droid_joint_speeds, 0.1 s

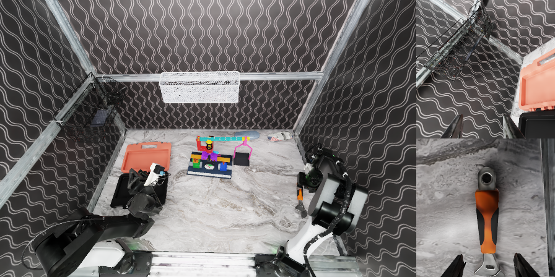R joints -29 107 76 -57 0 -12, 306 -473 62, 3 -2 -100, -28 -96 1, 52. L joints -37 80 13 81 -72 70, 295 285 220, 81 59 8, 38 -42 -83, 43. Camera -82 -44 870, 66 4 -75, 3 -100 -3

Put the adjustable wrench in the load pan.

[0.00, -0.01, -0.01, 0.02, -0.01, 0.00, 0.44, 0.00, 0.00, 0.00, 0.00, 0.00, 0.00, 0.54]
